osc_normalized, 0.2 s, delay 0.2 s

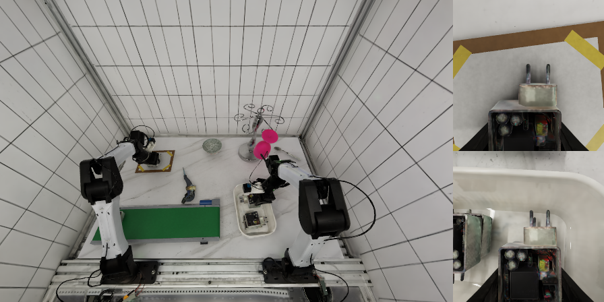R 284 -201 54, -10 46 -88, 99 17 -3, 59. L 525 364 23, 34 -4 -94, -10 -99 1, 59. Camera -54 -65 800, 65 0 -76, 0 -100 0

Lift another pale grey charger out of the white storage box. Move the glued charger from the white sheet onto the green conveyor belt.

[-0.010, 0.000, 0.117, 0.001, -0.012, 0.000, 0.03, -0.161, -0.008, 0.119, -0.006, -0.019, 0.022, 0.05]
